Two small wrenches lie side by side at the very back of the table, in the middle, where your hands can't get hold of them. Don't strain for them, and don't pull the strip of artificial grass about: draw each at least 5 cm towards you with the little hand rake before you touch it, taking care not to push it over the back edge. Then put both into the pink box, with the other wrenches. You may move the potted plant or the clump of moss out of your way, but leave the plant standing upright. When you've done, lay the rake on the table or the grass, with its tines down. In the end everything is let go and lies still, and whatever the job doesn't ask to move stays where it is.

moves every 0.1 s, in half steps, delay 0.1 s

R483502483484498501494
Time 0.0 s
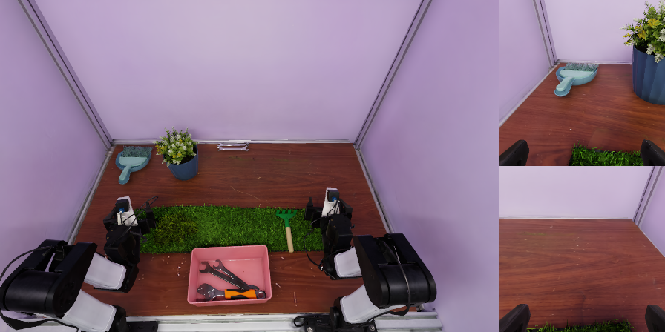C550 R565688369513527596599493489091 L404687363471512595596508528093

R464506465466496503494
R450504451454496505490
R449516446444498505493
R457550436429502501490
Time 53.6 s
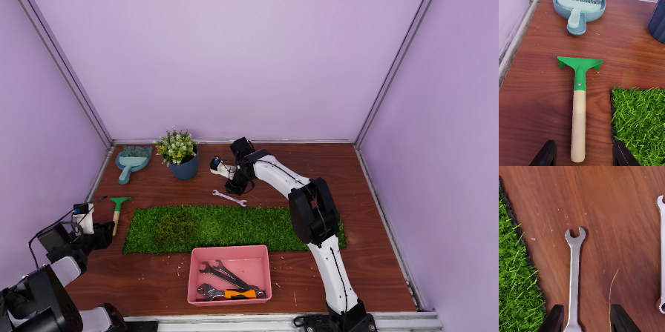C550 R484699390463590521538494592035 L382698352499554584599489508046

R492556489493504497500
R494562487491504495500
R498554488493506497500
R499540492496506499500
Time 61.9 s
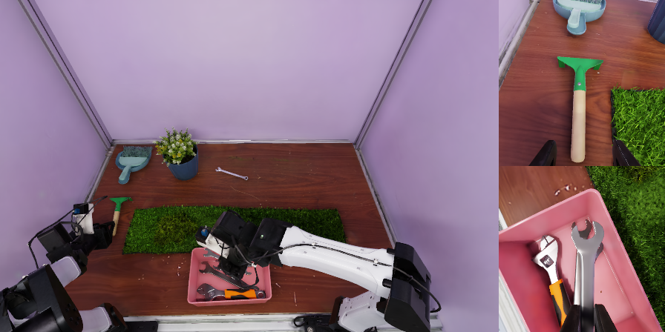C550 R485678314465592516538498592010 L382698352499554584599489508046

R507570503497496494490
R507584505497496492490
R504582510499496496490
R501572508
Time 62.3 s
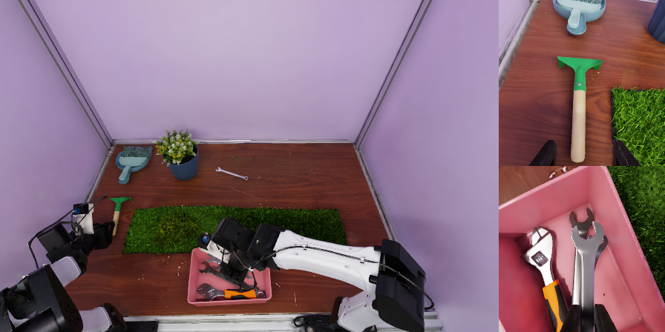C550 R486689313469594514538498593010 L382698352499554584599489508046

R501566508500494500490
R497556509
R497552509500494502490
R501548506
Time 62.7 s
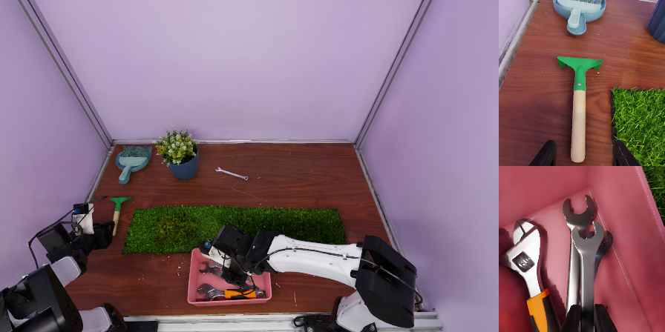C550 R486699314470595514537498593010 L382698352499554584599489508046

R503540506
R503528504
R502526502
R504526501
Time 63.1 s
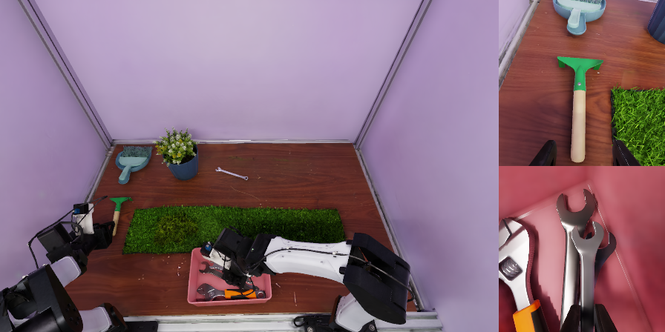C550 R486702315470594514536498593010 L382698352499554584599489508046

R508528499
R510530498
R510530498
R508530499
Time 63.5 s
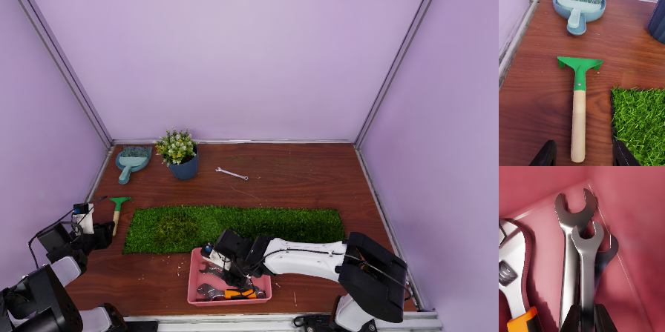C550 R486705315469594514536498593010 L382698352499554584599489508046

R508524499
R508518499
R510514498498498498518
R510514498497498496518
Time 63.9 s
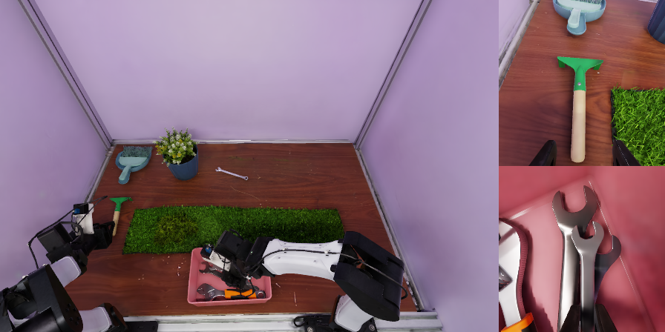C550 R485706315469594514536498593012 L382698352499554584599489508046

R512514496497498496515
R512514496
R512512496
R508508497
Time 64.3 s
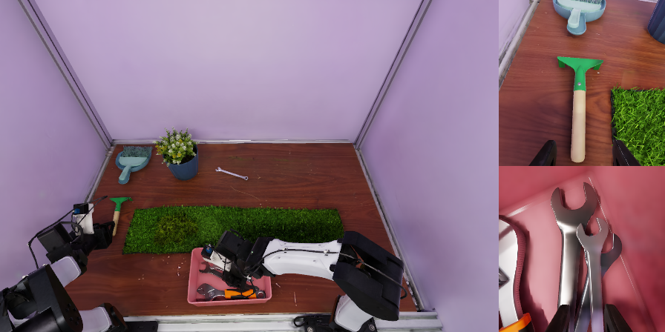C550 R486707315470594513535498594027 L382698352499554584599489508046

R504504499
hold
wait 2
R502454500
R500408500
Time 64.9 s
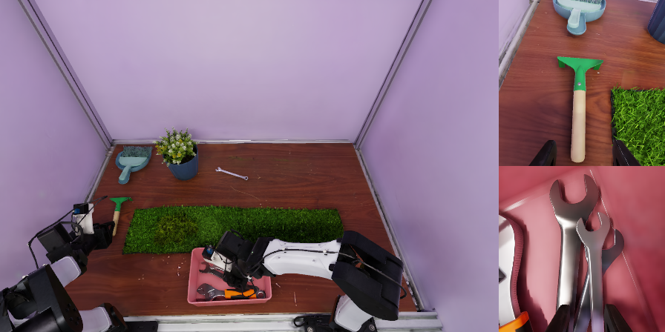C550 R487708315471595512535499594027 L382698352499554584599489508046

R500366500
R494336503503500506500
R505358519503500504500
R518392534500500500500
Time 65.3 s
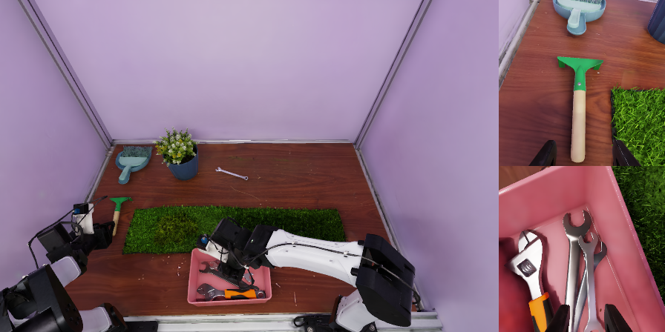C550 R483685318466593515535498594027 L382698352499554584599489508046

R525442555500500498500
R521470567500498502500
R510488571503496504500
R498492577503494508500
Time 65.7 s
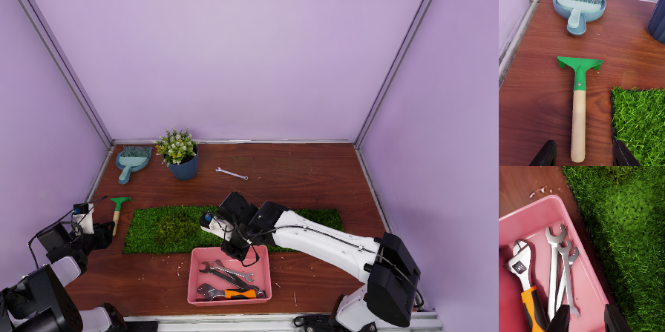C550 R488681330467593515538498592027 L382698352499554584599489508046

R489486581506494511500
R482478590509494517500
R480476562510494515500
R480480564510494515500
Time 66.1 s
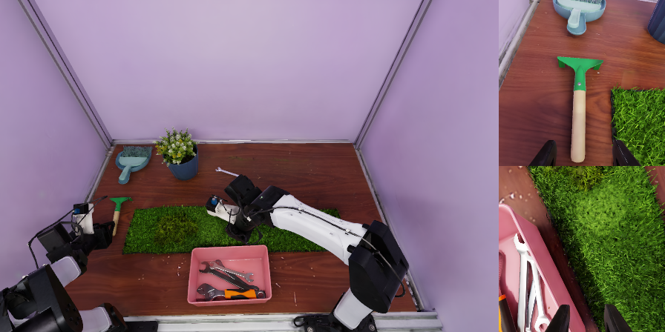C550 R489682342465592517539499592027 L382698352499554584599489508046

R481484570508494515500
R478486587509494517500
R482490598511496516500
R481492594511496516500
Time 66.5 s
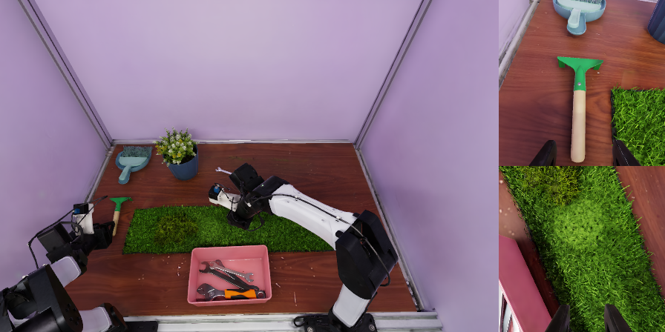C550 R488684353461590518539499592027 L382698352499554584599489508046

R478494591511494518500
R479496593511494518500
R481500592511494516500
R479502593511496516500
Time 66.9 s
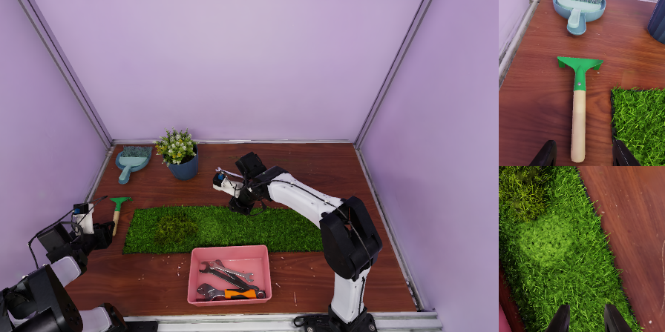C550 R488688367456588520539499592027 L382698352499554584599489508046

R480494564510494513500
R480494564510494513505
R481496570510496513505
R480502588510496515500
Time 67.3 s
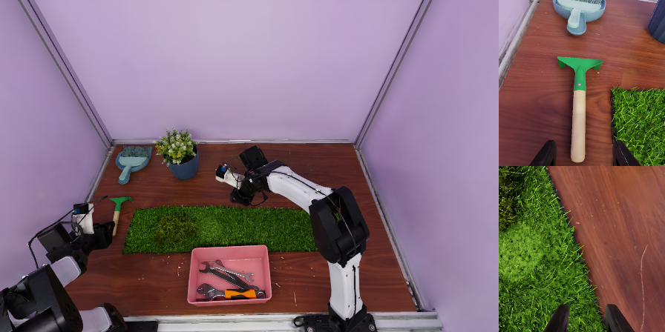C550 R487691379452585522539498592031 L382698352499554584599489508046

R486502565508498513500
R488506565508498511500
R485504567508496511500
R480504586510496515500
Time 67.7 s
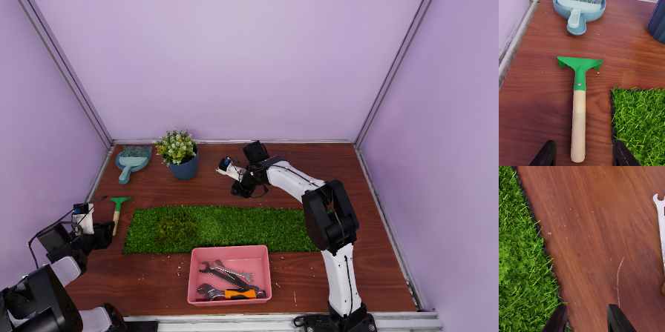C550 R487695390450583524540498592031 L382698352499554584599489508046

R482502564508496511500
R490506562506498511500
R489504569506498511500
R485506580508496513500
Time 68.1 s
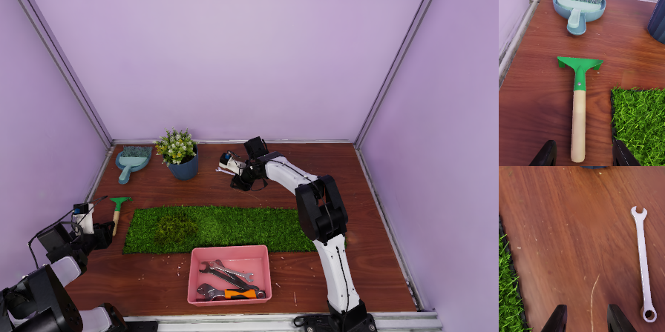C550 R486698399447581526540497592031 L382698352499554584599489508046

R489508558506496509500
R493510546501496508506
R492506536501496508506
R488500538501496508500
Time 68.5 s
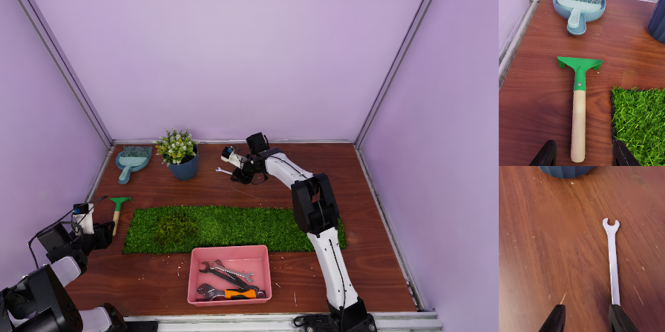C550 R486702410444578528540496592037 L382698352499554584599489508046

R488502528501496506500
R492504524
R495504517
R494502515499498504500
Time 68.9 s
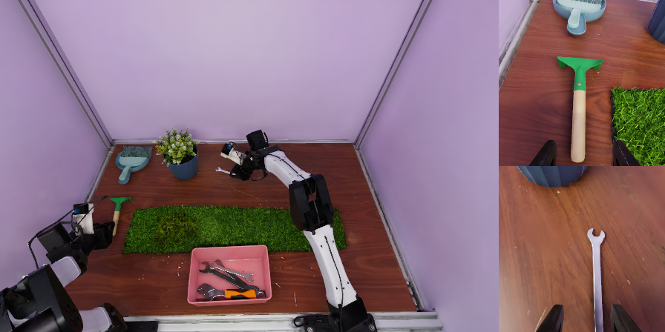C550 R485703414443577528539495592037 L382698352499554584599489508046

R494502515
R494502515
R495502517
R495500509
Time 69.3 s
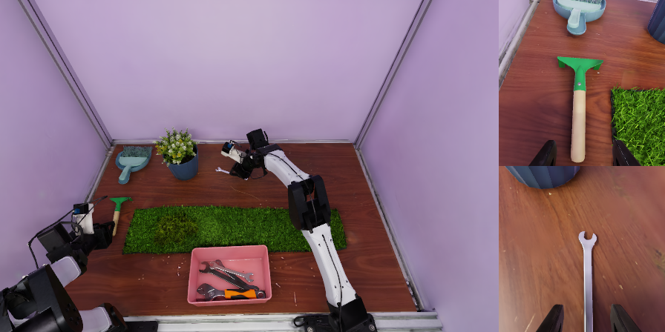C550 R485704417442576529540495592037 L382698352499554584599489508046

R496500501
R495498497
R493496497
R494496499
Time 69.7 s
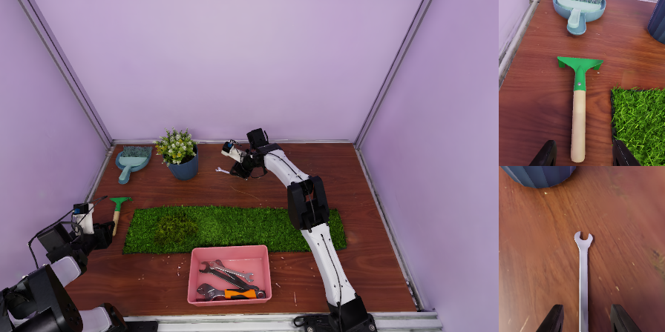C550 R486705417442577528540496592037 L382698352499554584599489508046

R494494499
R494496501
R496498499
hold
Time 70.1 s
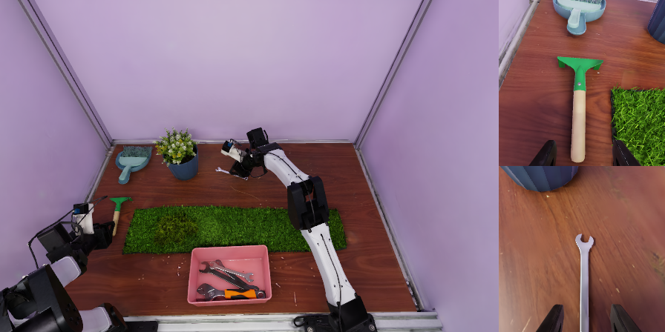C550 R485704418441576528539496592037 L382698352499554584599489508046

hold
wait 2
R496516501500500498494
R492528501499500496494
R492534503
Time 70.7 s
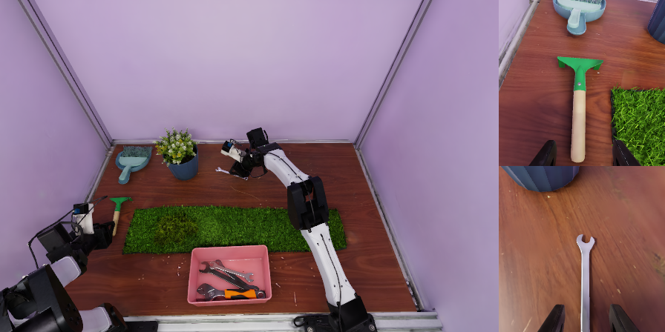C550 R485705417441576527539497592032 L382698352499554584599489508046

R495530505499500494500
R495520505
R493510507
R496510503
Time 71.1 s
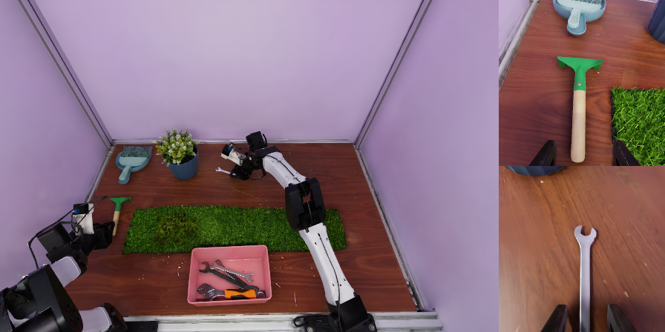C550 R485710418442578525539499592032 L382698352499554584599489508046

R496514503
R494518503
R496518503
R496518501
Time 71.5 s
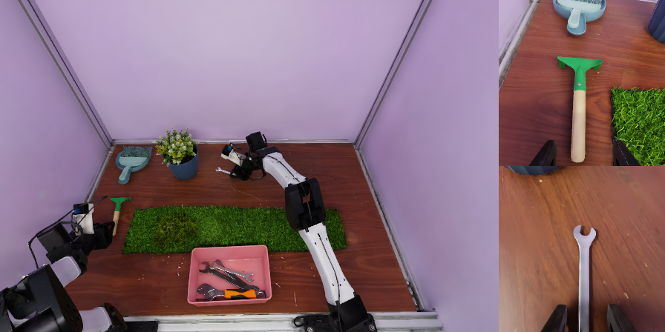C550 R485711418442577526539498592032 L382698352499554584599489508046

R498516498
R498514498
R498514498
R498514498
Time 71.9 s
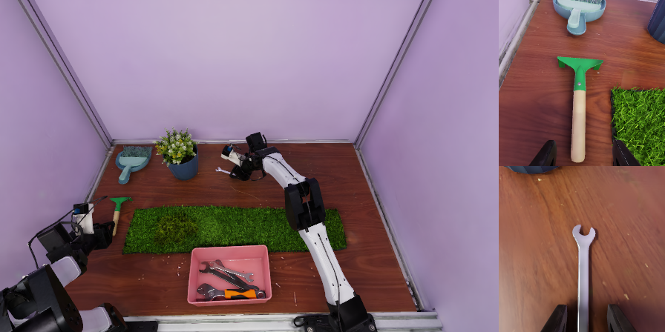C550 R485712418442577526539498592032 L382698352499554584599489508046

R498510498
R498508498
R499508496
R501508494
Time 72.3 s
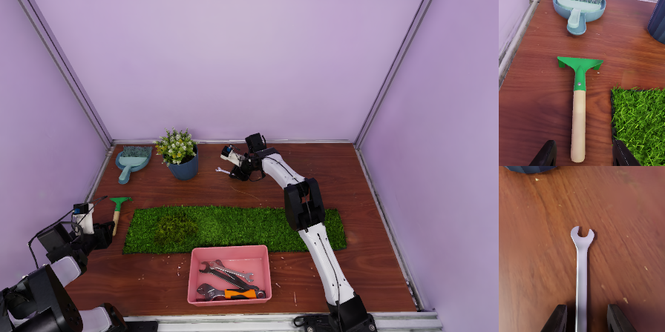C550 R484712419442577528539496592032 L382698352499554584599489508046

R503508493
R503508493
R503508493496502499468
R503508493496502499468
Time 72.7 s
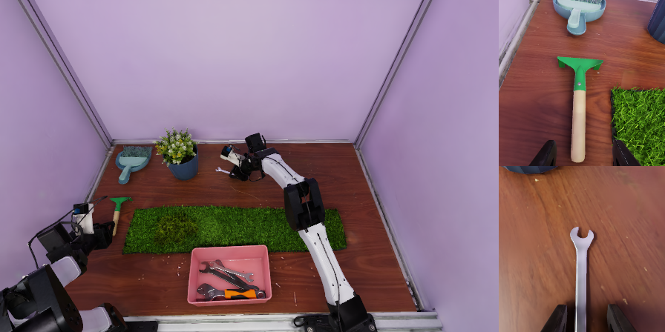C550 R483712418441576527538497593012 L382698352499554584599489508046

R506508497497502496488
R510504496497504496492
R512504496495504497492
R509504494495502497492
